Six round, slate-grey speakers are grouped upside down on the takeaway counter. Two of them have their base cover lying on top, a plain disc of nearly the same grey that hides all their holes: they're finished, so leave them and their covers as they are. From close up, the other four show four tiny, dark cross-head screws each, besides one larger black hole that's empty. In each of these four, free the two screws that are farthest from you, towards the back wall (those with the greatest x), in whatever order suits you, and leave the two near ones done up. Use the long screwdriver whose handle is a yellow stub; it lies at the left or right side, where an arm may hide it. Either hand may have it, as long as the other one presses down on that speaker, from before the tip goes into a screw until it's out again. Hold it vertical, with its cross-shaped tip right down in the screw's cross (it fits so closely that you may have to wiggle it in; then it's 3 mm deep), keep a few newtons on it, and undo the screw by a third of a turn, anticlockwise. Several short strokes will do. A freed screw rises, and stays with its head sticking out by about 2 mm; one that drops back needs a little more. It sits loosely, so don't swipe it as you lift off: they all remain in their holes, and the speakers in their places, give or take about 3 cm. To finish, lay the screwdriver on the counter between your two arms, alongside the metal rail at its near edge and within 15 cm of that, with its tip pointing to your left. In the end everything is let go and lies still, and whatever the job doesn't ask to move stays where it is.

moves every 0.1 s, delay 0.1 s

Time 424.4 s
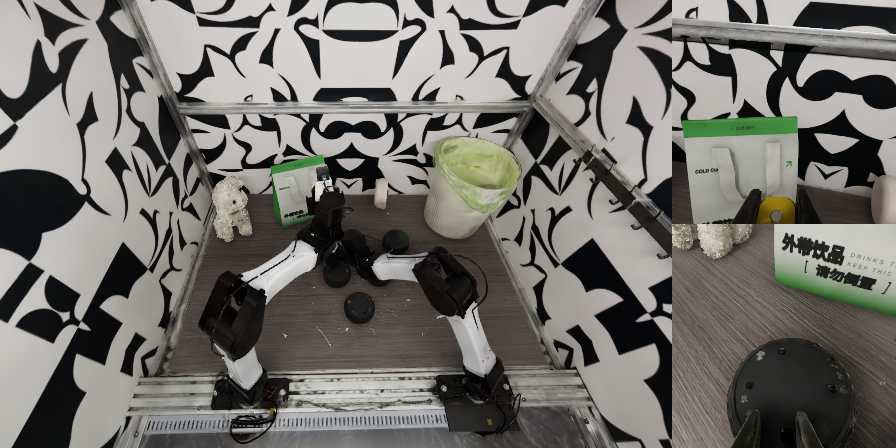C551 R491714394435550557566501575022 L494645404483505598598495518022

R501499500500500500500 L498514505497497505490
R497485504504500503500 L498514505497497505490
R494466508506500506500 L499504507496502505490
R492447512509500509500 L500492508496508506490
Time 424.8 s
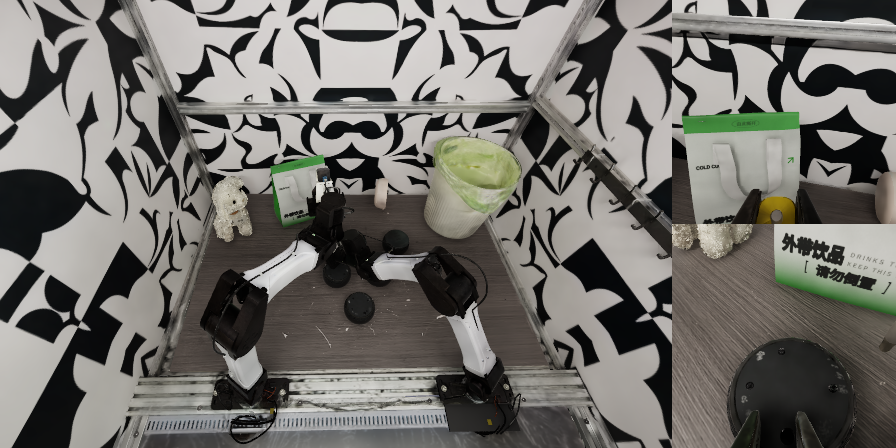C551 R491714394435550557566501575022 L494648405482507598598498519022

R494436507511499510500 L501478502499513504490
R497425502513499511500 L500465496502517501490
R504423489514498512500 L503464479504518499490
R511423477515496513500 L506465465505519498490
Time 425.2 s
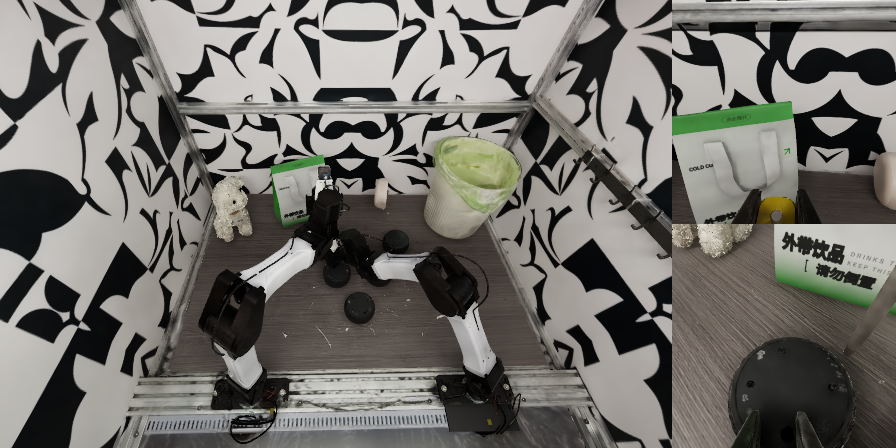C551 R493712392435551556566501575022 L494646405493510599600501507022

R515429469515495513500 L510480455504520499490
R514434468516495514500 L513494454502520501490
R513438468516494514500 L519503453501522501490
R511439468516494514500 L522503453502523501490
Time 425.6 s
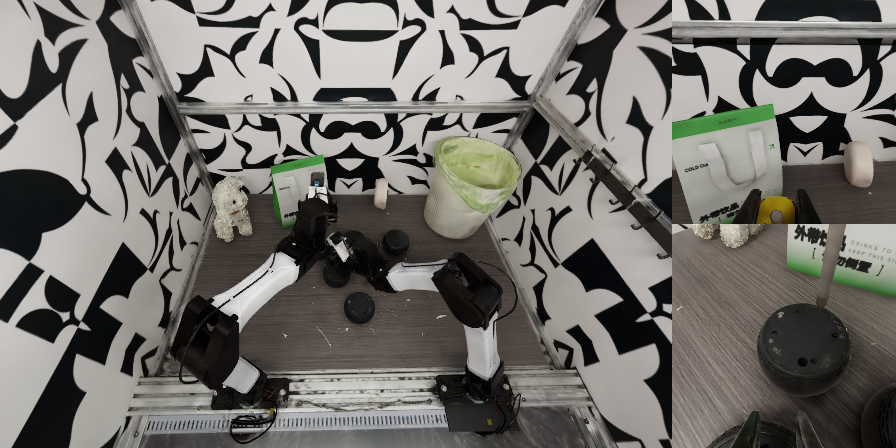C551 R502711378434552554564501577022 L496644391510510599599500490022

R506440477516494515500 L519499461503523500490
R501441485516495515500 L517495469505522499490
R495450497515496514500 L514497480506522498490
R492461503514497513500 L513503486506521498490
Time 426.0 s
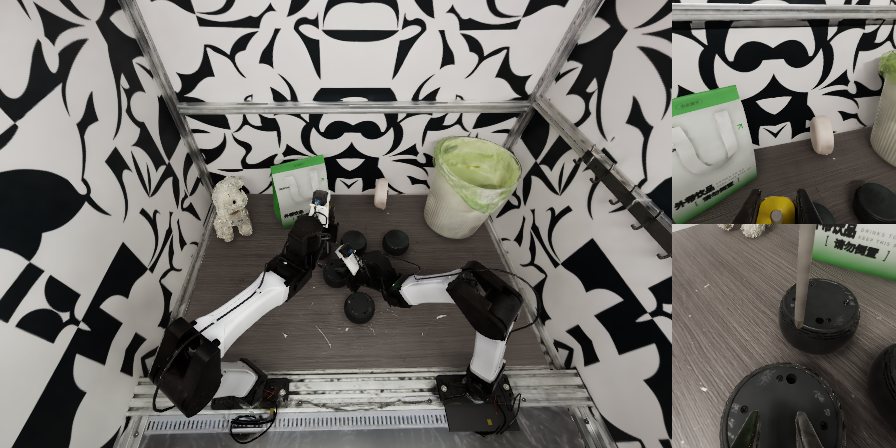C551 R507710370432550553562501579022 L501649380530512595595501469022

R495480499507497507500 L508507492506518498490
R500501493501497501500 L506507493506515498490
R505515488496497496500 L506503494506510498490
R507521486493497494500 L505501495505507499490
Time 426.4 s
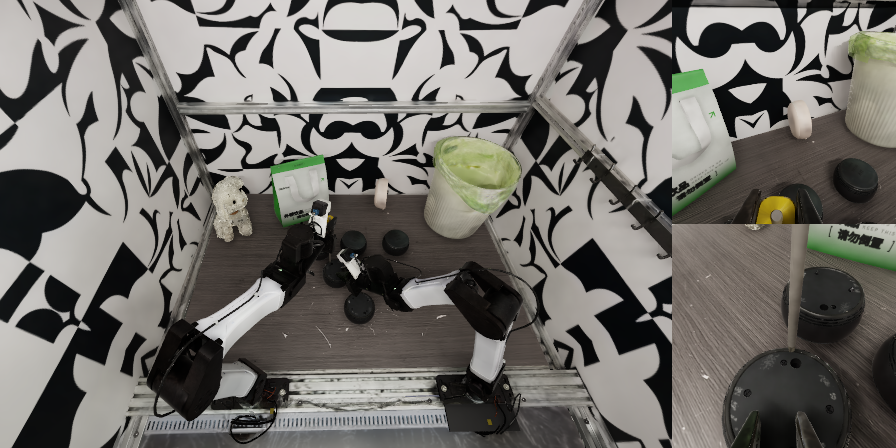C551 R508714368432552552561501579022 L502657378543514589590500457022

R506515488495497495500 L504494497505504498490
R506515488495497495500 L502492499505503498490
R506514489495497495500 L501492500505502499490
R506515489495497495500 L501492500504502499490
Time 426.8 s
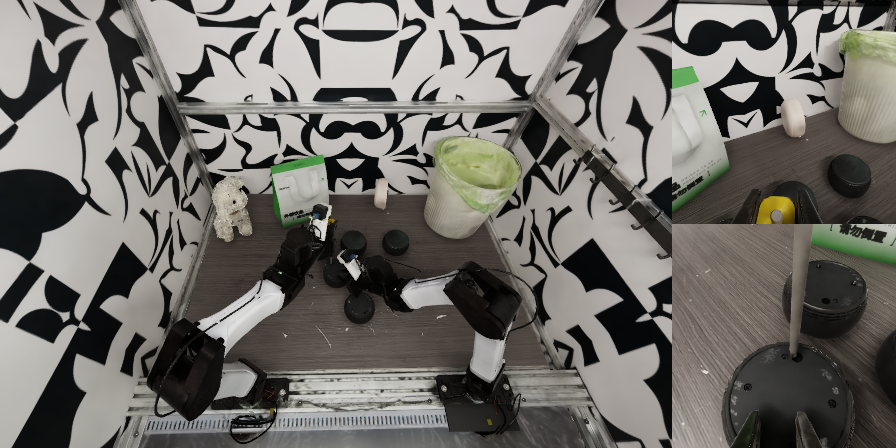C551 R508714368432552552561501579022 L503658378545512589589500455022

R506515488495497495500 L501492500504502499490
R506514489495497495500 L501492500504502499490
R506515489495497495500 L500493500504501499490
R506515489495497495500 L499495501
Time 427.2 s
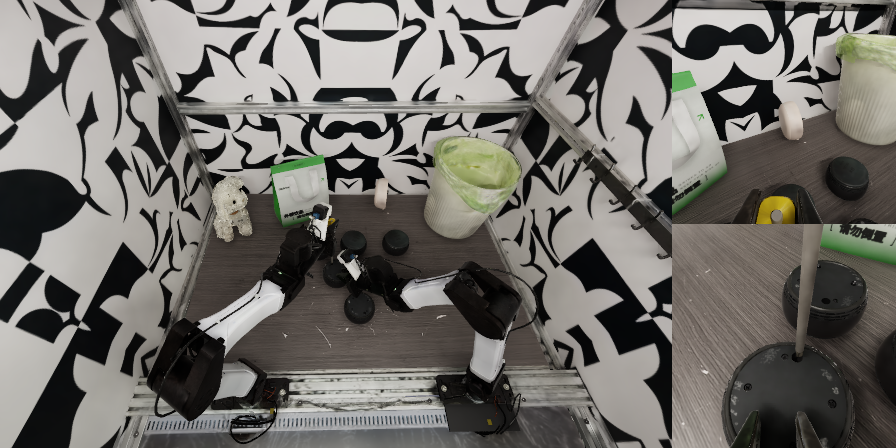C551 R508714368432552552561501579022 L503656377546510588589500454022

R506514489495497495500 L499498501
R506514489495497495500
R506514489495497495500
R506514489495497495500
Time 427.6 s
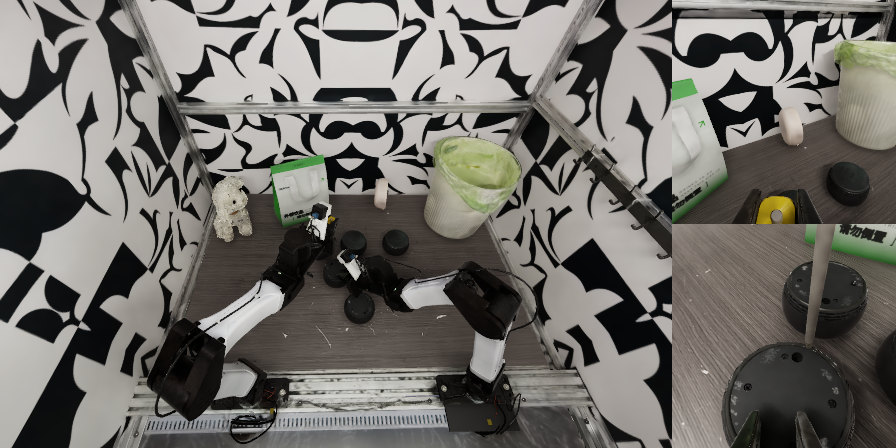C551 R508714368432552552561501579022 L503655378546508588589501454022

R506514489495497495500
R505514489495497495500
R505514489495497495500
R505513489495497495500
R505513489495497496500
R505513489495497496500 L499502501498500501490
R505513489495497496500 L498503503497500502490
R506514489495497495500 L496504500497500502490
R506514489495497495500 L496504497
R506514489495497495500 L497503494
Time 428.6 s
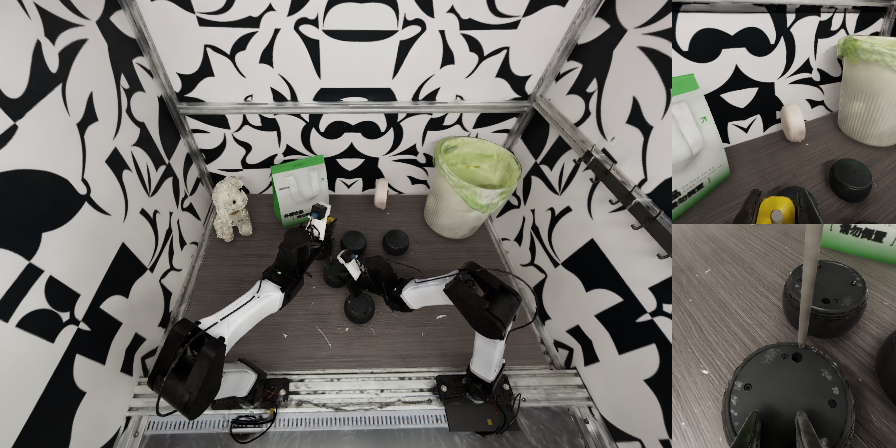C551 R508714368432552552561501579022 L502657378545510589589501454022

R506514489495497495500 L496503491
R506514489495497495500 L496500492
R505514489495497495500 L497500494
R505513489495497496500 L498500496
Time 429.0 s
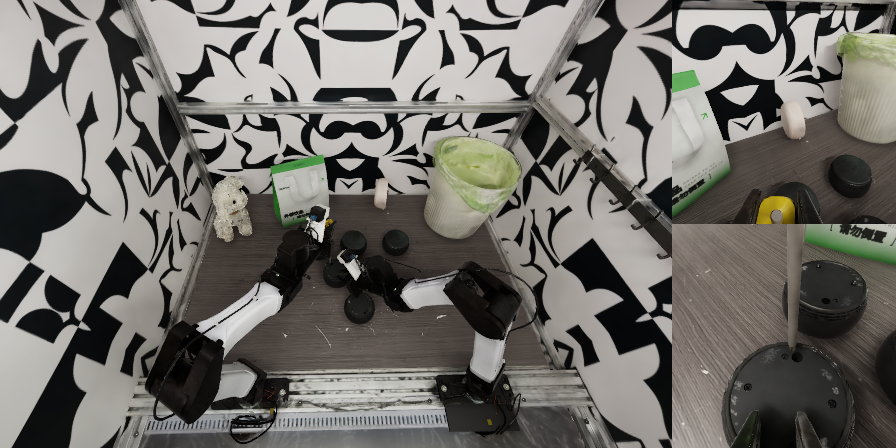C551 R508714368432552552561501579022 L501658377546510588589501454022

R505513489495497496500 L499500497
R505513489495497495500 L499500497
R506514489495497495500 L498500497
R506514489495497495500 L498502497
R505513489495497496500 L499504497498500501490
R505513489495497496500 L500514498495500502490
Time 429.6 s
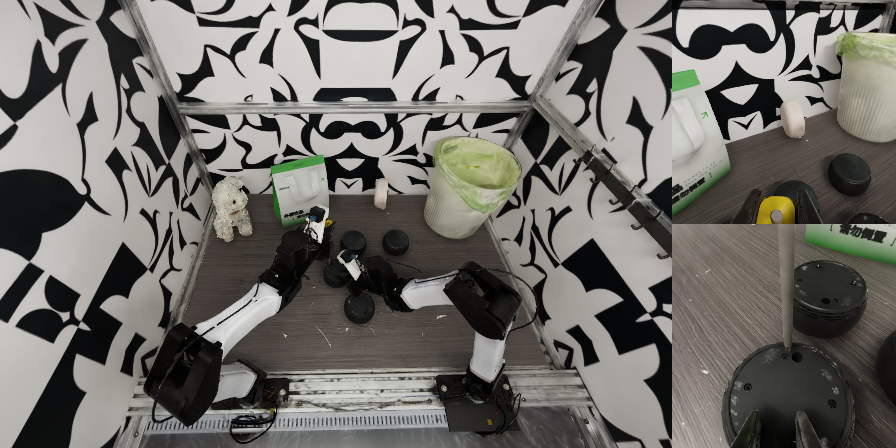C551 R508714368432552552561501579022 L501658376546511588589501454022

R505514489495497495500 L500524498492500504490
R506514489495497495500 L501524503490499506490
R506514489495497495500 L502525508488498507490
R505514489495497495500 L510521501493499509490
R505514489495497495500 L517517493499500510490
